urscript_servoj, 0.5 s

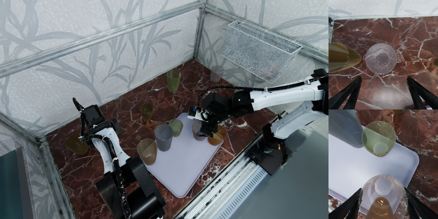R joints 41 80 48 -29 1 1, 252 -94 93, 36 30 -88, 63 -78 0, 84. L joints -2 109 83 -30 0 -1, 486 287 121, 55 -2 -83, -2 -100 0, 94. Camera 46 284 759, 47 -37 -80, -61 -79 0
servoj([0.7096, 1.4034, 0.8391, -0.5133, 0.0150, 0.0162]) # right
rq_move(30) # right
servoj([-0.0338, 1.8997, 1.4433, -0.5155, -0.0064, -0.0135]) # left
rq_move(2) # left

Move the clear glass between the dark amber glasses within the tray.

servoj([0.7130, 1.3718, 0.8126, -0.3910, 0.0156, -0.0008]) # right
rq_move(42) # right
servoj([-0.0280, 1.9105, 1.4627, -0.5008, -0.0204, -0.0186]) # left
rq_move(0) # left
